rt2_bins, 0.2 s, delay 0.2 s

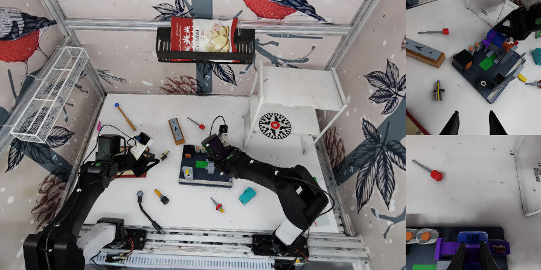R 363 -78 101, 72 -2 -69, -4 -100 -1, 17. L 263 181 171, 44 -68 -58, -74 -65 20, 31. Camera -108 -19 932, 54 2 -84, 4 -100 0

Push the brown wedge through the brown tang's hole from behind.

0 128 128 128 129 129 130 158 128 128 128 128 128 128 170
